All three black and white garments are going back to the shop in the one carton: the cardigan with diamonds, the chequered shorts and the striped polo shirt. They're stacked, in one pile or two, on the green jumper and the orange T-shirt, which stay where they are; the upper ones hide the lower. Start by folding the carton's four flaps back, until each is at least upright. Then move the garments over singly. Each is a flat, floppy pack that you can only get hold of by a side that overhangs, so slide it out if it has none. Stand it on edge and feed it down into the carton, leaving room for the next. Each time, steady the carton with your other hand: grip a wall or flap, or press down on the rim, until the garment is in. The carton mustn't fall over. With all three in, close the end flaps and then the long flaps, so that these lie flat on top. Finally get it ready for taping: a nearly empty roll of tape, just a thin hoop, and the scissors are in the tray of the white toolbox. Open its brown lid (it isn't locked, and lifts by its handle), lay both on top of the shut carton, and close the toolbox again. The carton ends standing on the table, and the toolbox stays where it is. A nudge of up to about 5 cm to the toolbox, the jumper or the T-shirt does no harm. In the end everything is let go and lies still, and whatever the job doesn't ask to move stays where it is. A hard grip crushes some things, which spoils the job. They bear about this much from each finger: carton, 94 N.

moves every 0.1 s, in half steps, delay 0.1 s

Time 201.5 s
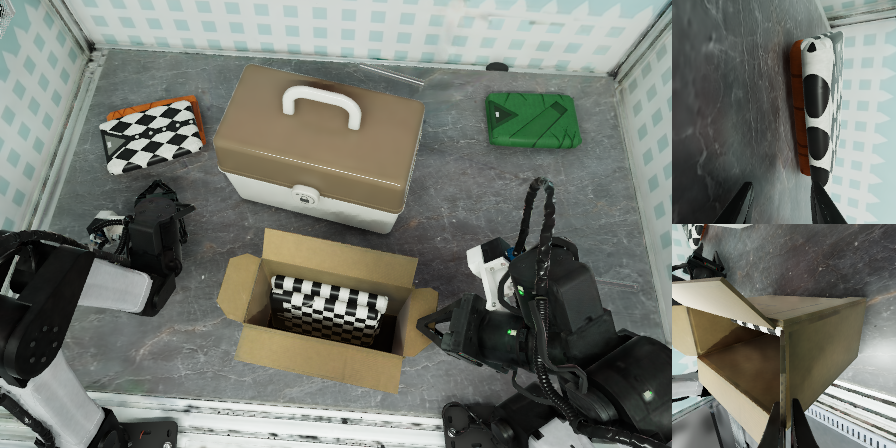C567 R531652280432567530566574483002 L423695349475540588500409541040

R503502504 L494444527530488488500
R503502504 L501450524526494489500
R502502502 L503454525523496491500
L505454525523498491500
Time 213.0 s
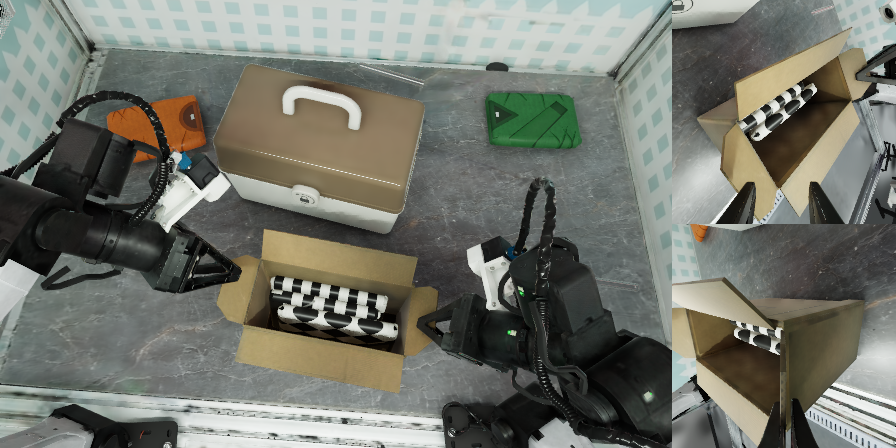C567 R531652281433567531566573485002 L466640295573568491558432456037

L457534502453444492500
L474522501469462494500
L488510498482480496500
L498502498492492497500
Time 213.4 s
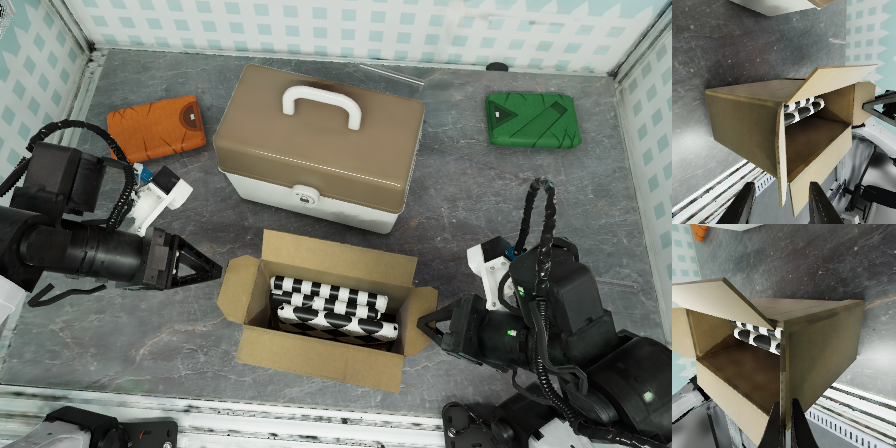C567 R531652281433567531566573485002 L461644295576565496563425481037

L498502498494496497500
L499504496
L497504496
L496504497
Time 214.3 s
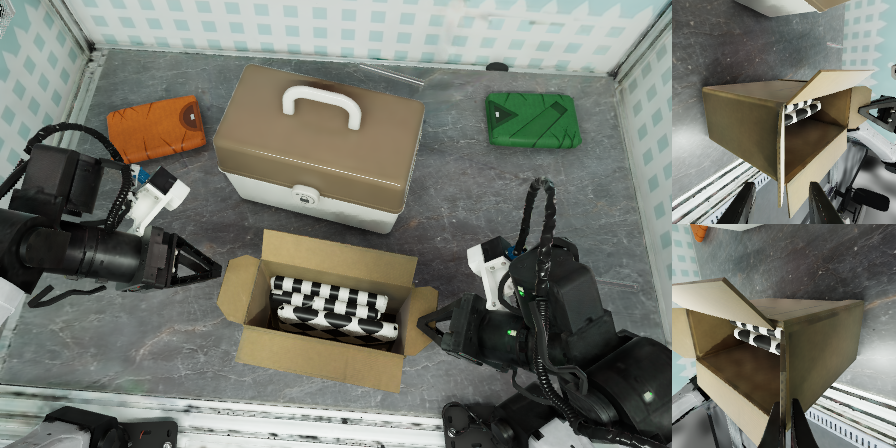C567 R531652281433567531566573485002 L461644295577564496563424485037

R498488502498500500518 L533514506504492501500
R497480508497504504534 L543524496500494502500
R483456508498504516521 L543526492497496504500
R459432509503500525511 L534504504501492504500
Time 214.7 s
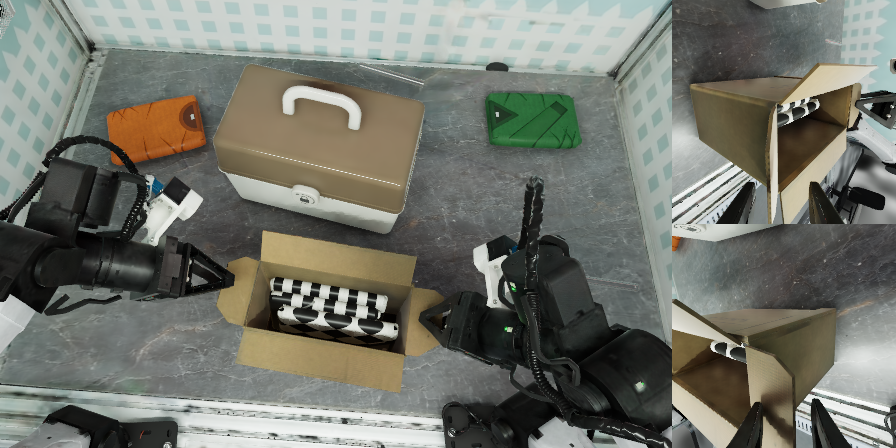C567 R535656282443575533574565481033 L466647293578563495562422487037

R440416508504496531500 L530480516505490505500
R425418506503494535500 L535464523510490501500
R414422507503494537500 L543458524514492500500
R404432506503492539500 L552466521514494498500
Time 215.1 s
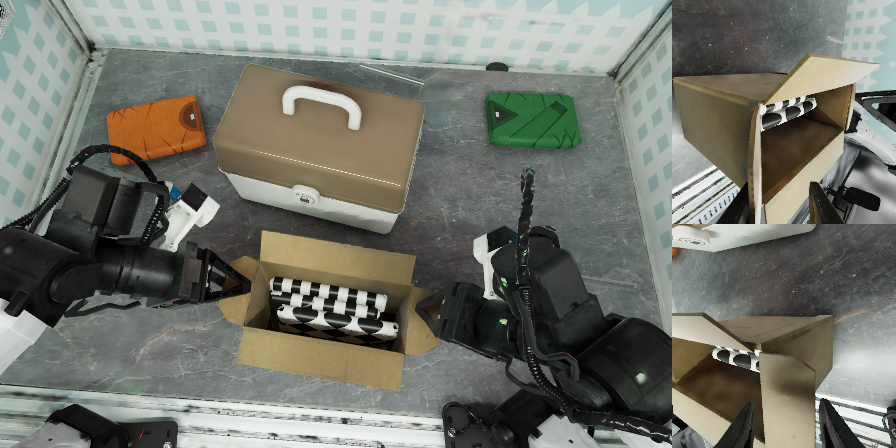C567 R532653284446576535576563481038 L472646291577563495563423490037

R404440506503494539500 L556476519516496498500
R413456505501494538500 L552494517514496498500
R419468501499494538500 L548508516512496498500
R430486495493494535500 L534530515508494501500
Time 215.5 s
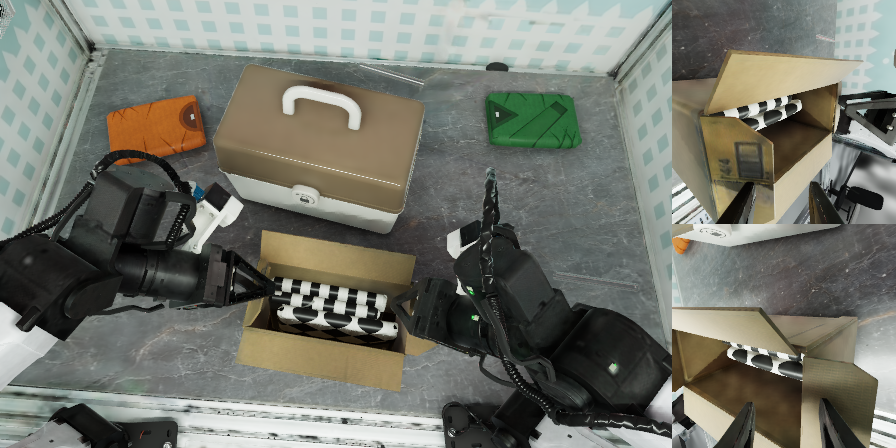C567 R526652286444575536575564484038 L479644290578562495561422486037

R437502486488492531500 L523544509503496504500
R448502479486490528500 L515532512503496504500
R457494476485492524500 L510516515506496503500
R465486475485492524500 L510506519508496503500
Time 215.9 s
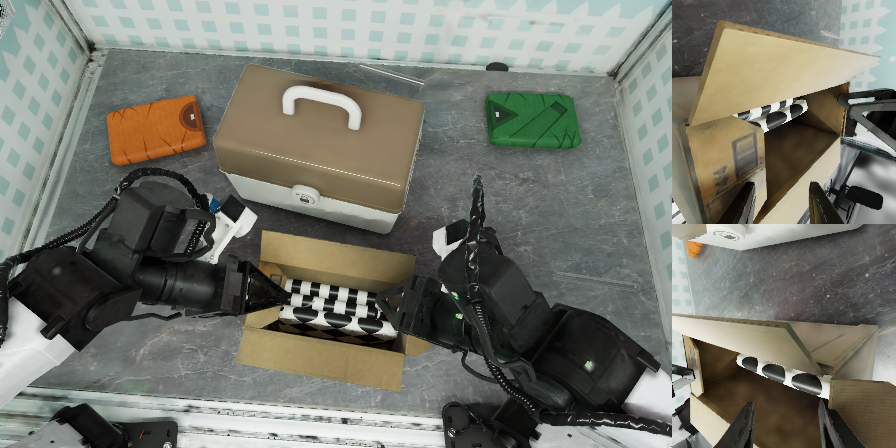C567 R522654288441571539572568486038 L482649289578562494561422487037

R467486473483492522500 L508506517508496503500
R463460461485476522500 L502486514511500508510
R458432448489460521500 L498466514515502510510
R459414460501438520500 L499454506535516513511
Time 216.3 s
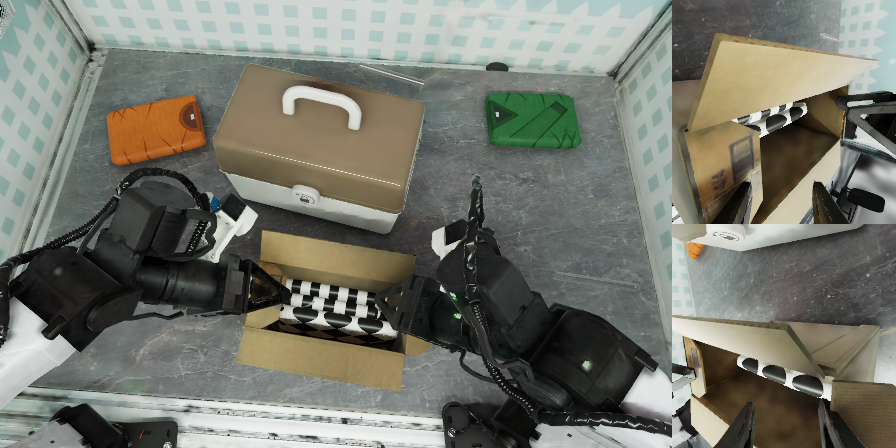C567 R521654287441572536574566487038 L482648289577564495563423486047

R457396476515422526500 L500452500554528515506
R464406497524412529500 L498472484568542519507
R466416501529404528500 L495482477580548523500
R461418505534398531500 L493482475588552522507
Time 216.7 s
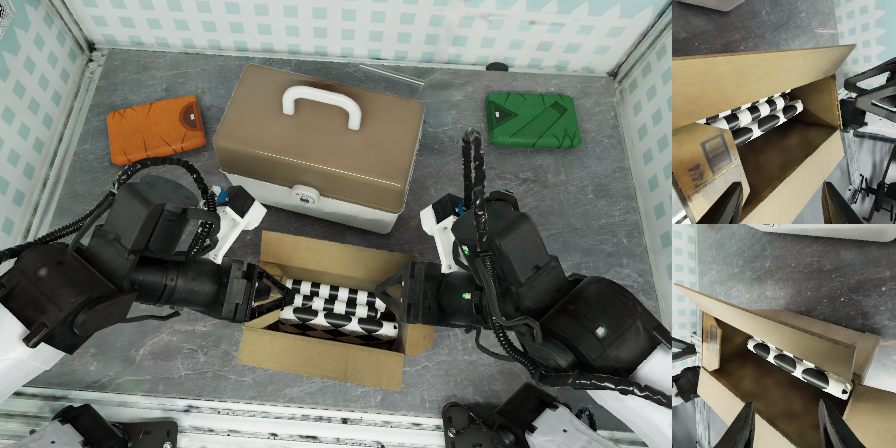C567 R522646291435572524575565512038 L483643286572569499562435457056

R459412507540394534500 L493480475592554520505
R454418512544392536505 L493482479592554522507
R456420514545394540505 L493490479592554524505
R452442514543396540500 L495494479591554526507
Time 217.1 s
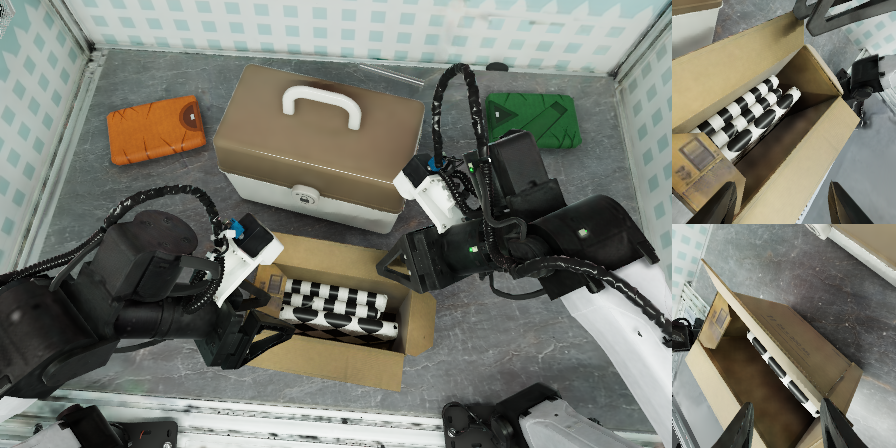C567 R521643300429571503562559552043 L484639278569572509547465419065

R453460516539398539500 L496496481594552524500
R449470519531412538500 L500492486594552522506
R448470529525428540500 L506490489596552521500
R453460516515454540500 L515492494597552517507
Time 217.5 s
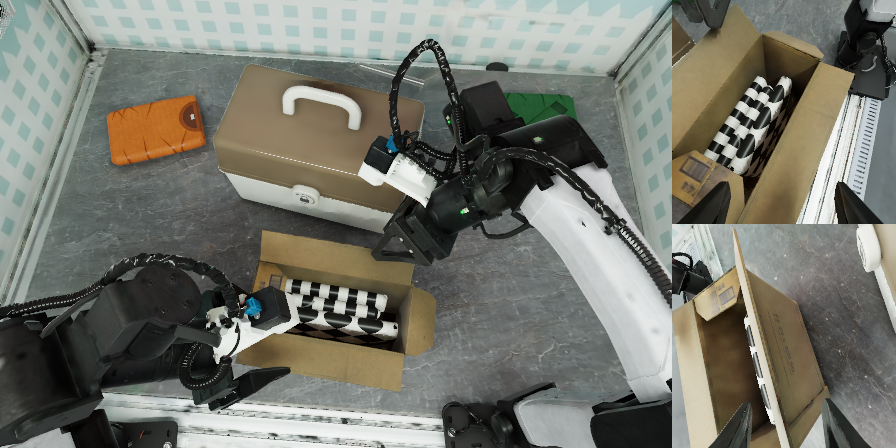C567 R518648307432571481531551580043 L484640270565574518520507402072

R460448501507474539500 L523496495597552515505
R465440487501486538500 L521508491585548513507
R465438489499494538500 L524512483573544512505
R465438491497498536500 L517502494552528507500
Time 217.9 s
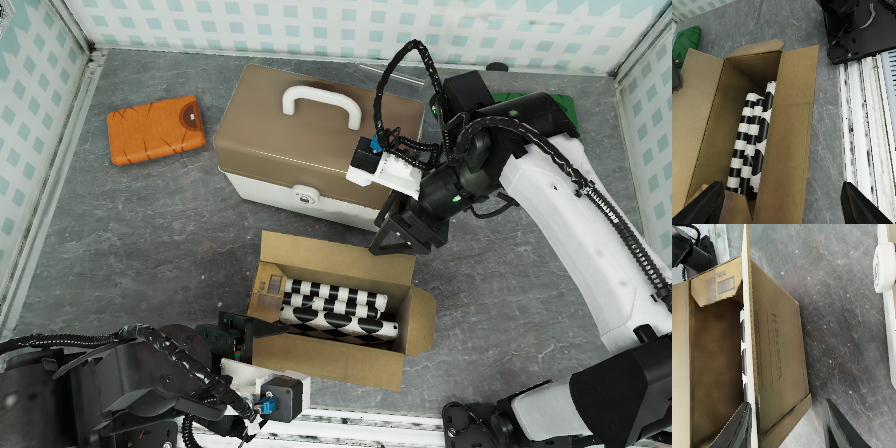C567 R517649308433571476520548585043 L486645264565571526489543411081

R465440493495500536500 L513490508534512500500
R467444494496500534500 L510478517521502495500
R471452492494500529500 L508480517515498494500
R475462489493500525500 L506482513511498495500
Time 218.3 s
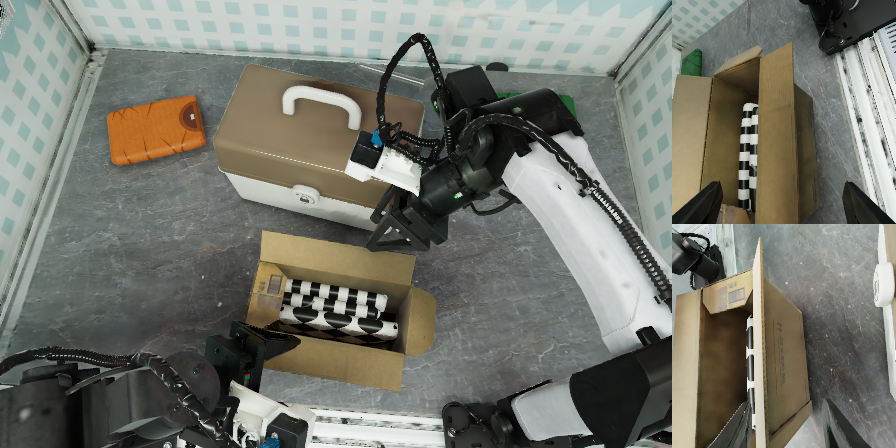C567 R516646308430567477518548586043 L487646263566570529481552417081

R479468489493500521500 L507484511509498495500
R483474490494500517500 L505486509507498495500
R489480492496500514500 L505488507504498497500
R493486495497500510500 L504492503
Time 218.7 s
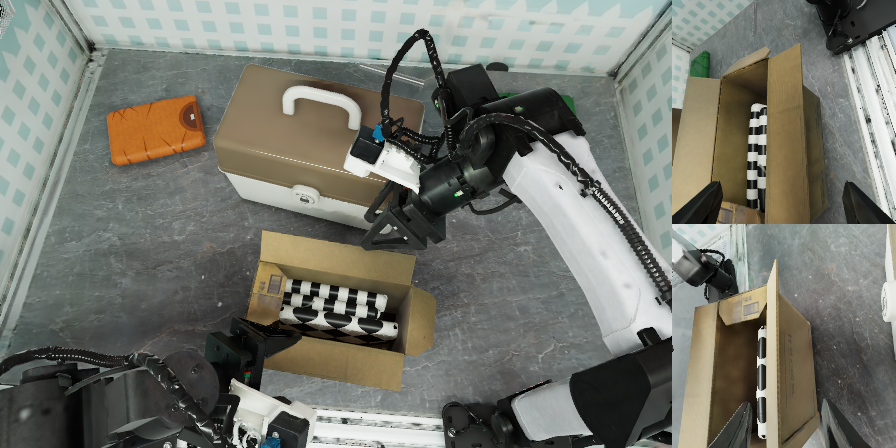C567 R514642307425561475513551585043 L487645264566568532483555419081

R496492497 L502494500
L502496500
L502496498
L502496498
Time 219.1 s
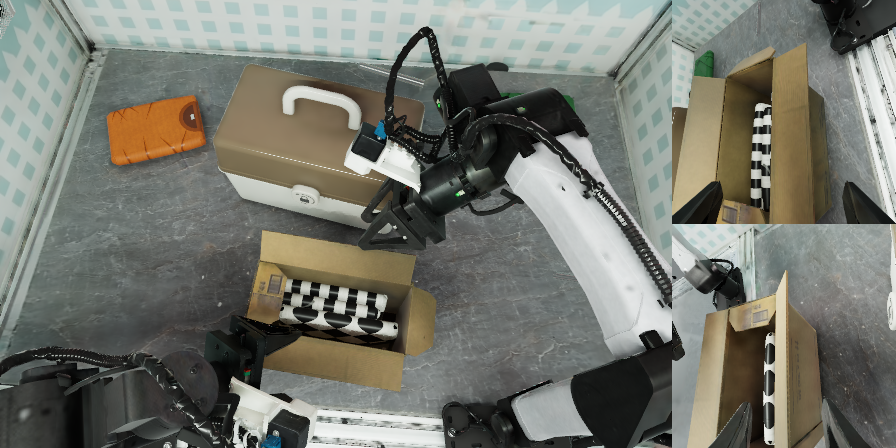C567 R513641307423558475512552584043 L487644265566567533483556419081

L502496498
L502496498
hold
hold
hold
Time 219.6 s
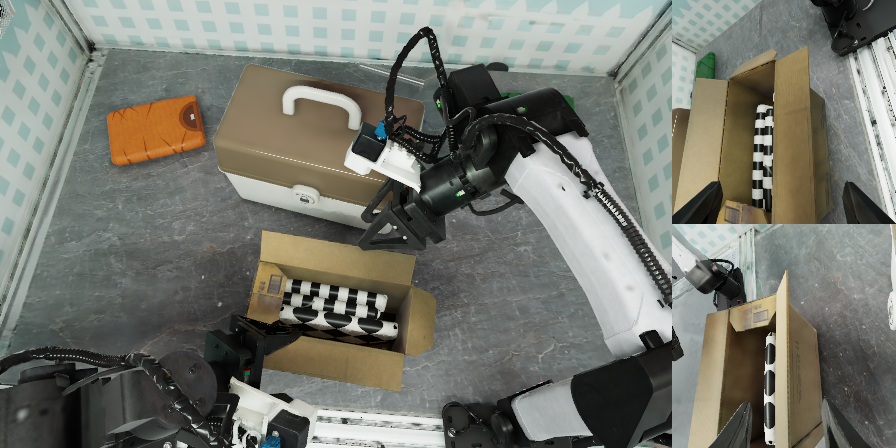C567 R513641307423558475512553584043 L487644265567567533484556419081

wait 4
R516486484481524504505
R531470466460548509505
R554460441450568516508
R562452428449576519506
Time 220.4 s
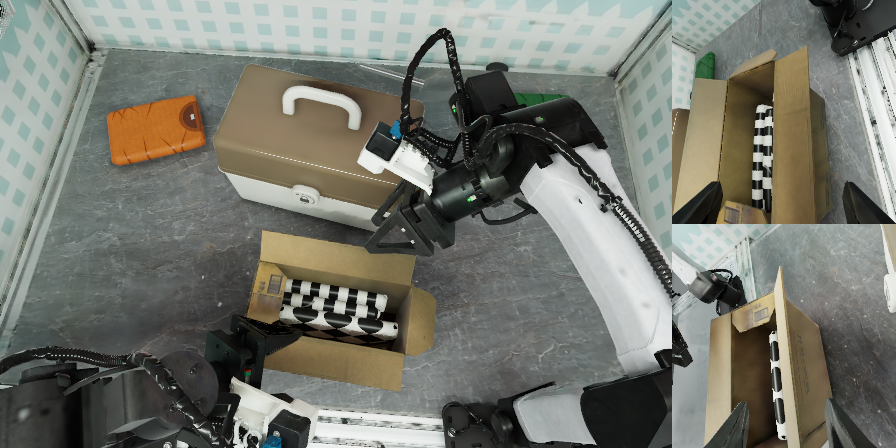C567 R519638303418555483527563573049 L488644265566567533483556419081

R563470424449578521509
R560492427446576523506
R557524433445574523508
R555540439445574523506
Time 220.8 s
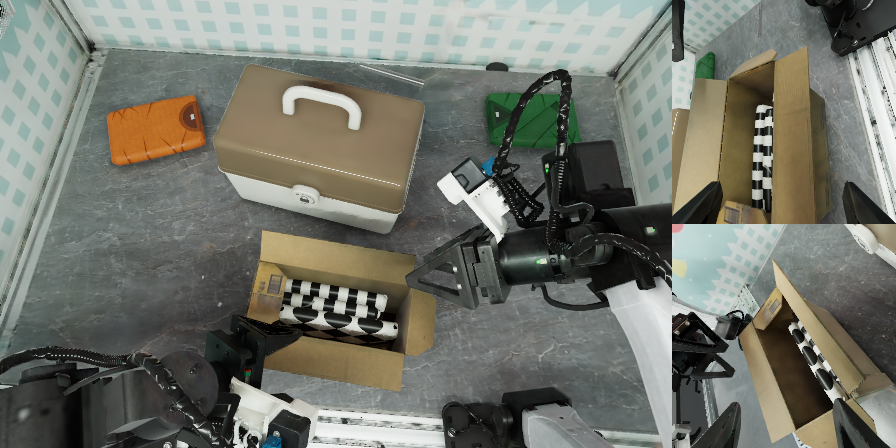C567 R531635289412546510545579542059 L488644265566567533483556419081

R552554456451574522509
R548558470459574521506
R536572491465564518511
R524584505468554516509
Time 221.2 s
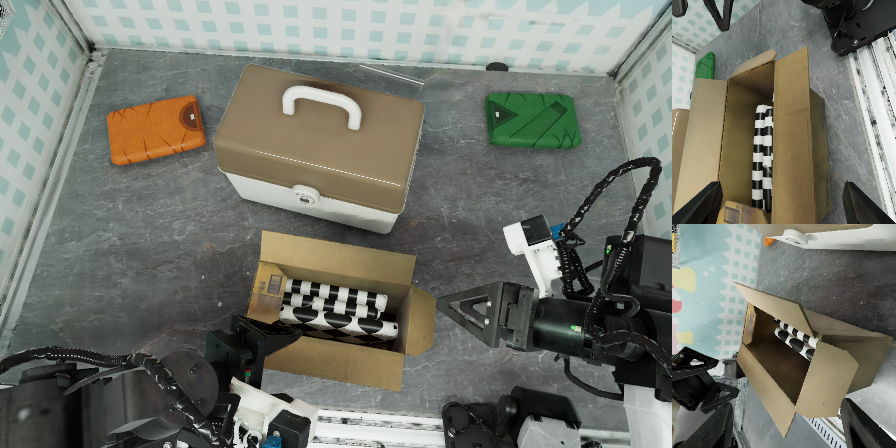C567 R540642283417543536549587509069 L488644265566567533483556419081

R502574516478538511506
R492558529491530505500
R474536529502518502500
R464524531505512505500
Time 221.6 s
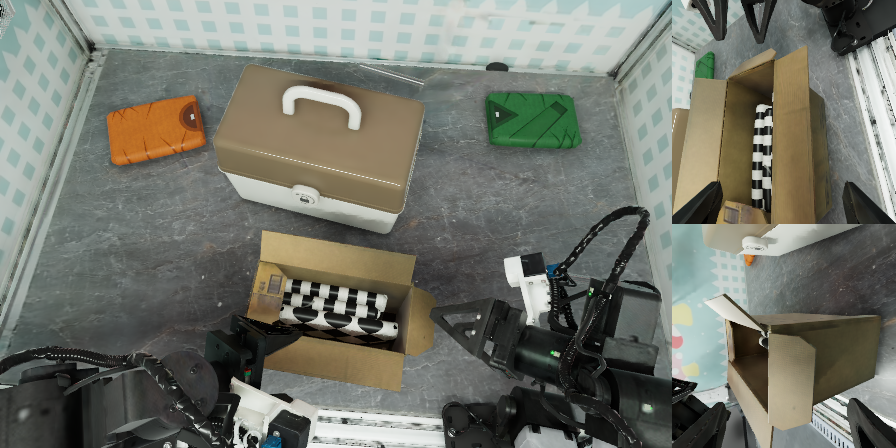C567 R538654281421543543544589491076 L487644265566567533483556419081

R457520519503502504491
R457516508504496503491
R476500513504500503483
R496486518508504501488
